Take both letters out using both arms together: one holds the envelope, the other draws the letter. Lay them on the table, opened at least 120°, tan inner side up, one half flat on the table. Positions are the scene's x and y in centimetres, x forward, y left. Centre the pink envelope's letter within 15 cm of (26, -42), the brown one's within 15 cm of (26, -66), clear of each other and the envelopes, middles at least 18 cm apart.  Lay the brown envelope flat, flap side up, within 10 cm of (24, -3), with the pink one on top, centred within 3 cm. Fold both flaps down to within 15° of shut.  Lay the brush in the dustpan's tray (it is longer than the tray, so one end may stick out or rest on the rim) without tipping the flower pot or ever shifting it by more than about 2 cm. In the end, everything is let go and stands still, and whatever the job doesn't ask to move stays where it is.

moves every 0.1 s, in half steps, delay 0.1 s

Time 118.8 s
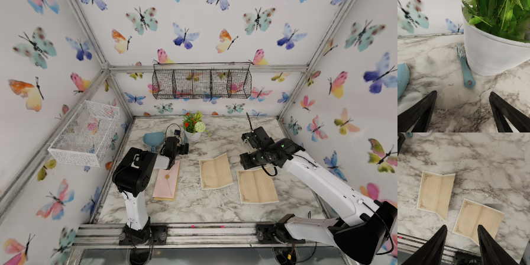C551 R559656336490593536596500527052 L473690389519551584598499478088

L492508512505496503500
L492508509505496503500
L492510509504496502500
L494512508503496503500
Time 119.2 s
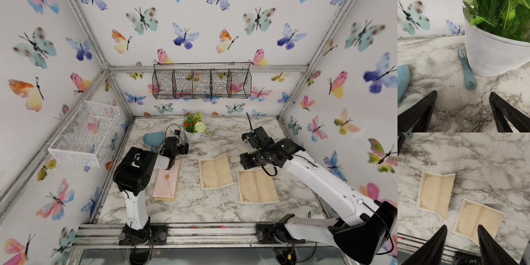C551 R559655336490593536596500527052 L473690389519550584598500478088

L494512505
L495506504
L497498505
L498496504
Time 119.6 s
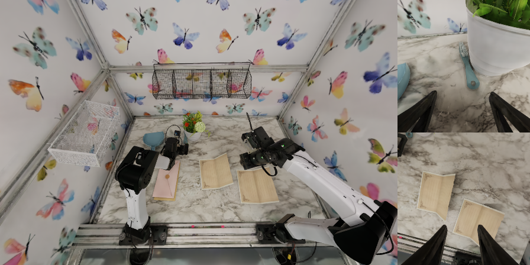C551 R559655336490593536596500527052 L472692390517550585598502480088

hold
hold
hold
L504514523500498500500
L506526545
